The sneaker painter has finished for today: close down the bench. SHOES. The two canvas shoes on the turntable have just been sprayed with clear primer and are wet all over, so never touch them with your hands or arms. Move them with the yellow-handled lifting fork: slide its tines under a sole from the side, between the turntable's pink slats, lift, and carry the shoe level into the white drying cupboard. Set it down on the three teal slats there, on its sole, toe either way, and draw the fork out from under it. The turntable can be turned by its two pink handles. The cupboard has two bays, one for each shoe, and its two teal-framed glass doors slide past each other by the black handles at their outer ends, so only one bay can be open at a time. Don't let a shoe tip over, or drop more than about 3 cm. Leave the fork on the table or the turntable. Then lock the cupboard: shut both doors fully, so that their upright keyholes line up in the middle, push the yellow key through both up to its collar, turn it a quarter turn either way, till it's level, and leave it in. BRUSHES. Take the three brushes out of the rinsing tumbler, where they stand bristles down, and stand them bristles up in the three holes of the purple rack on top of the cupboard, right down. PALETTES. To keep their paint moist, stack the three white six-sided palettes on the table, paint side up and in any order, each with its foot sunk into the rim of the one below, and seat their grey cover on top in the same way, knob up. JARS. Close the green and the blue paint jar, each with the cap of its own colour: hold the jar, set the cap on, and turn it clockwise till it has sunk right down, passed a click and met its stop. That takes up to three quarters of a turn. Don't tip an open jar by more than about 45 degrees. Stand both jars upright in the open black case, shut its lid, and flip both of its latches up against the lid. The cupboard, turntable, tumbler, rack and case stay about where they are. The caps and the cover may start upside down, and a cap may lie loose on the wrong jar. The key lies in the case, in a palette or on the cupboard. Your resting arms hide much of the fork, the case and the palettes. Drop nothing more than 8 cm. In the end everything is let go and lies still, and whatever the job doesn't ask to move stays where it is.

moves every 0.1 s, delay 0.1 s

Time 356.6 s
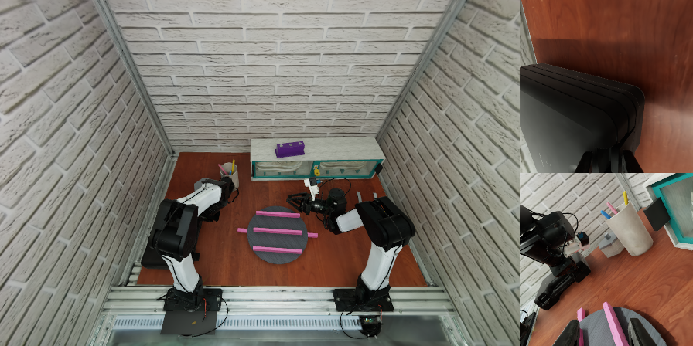C551 R530692367406501534527562574036 L432709351437577505577564496023

L502506498499499497500
L502506497499499497500
L502506498499499497500
L502506498499499497500
L502506498499499497500
L502506498499499497500
L502506497499499497500
L502506498499499497500
L502506498499499497500
L502506497499499497500
L503502497499499497521
L503498497499499497521
L502493497499499498511
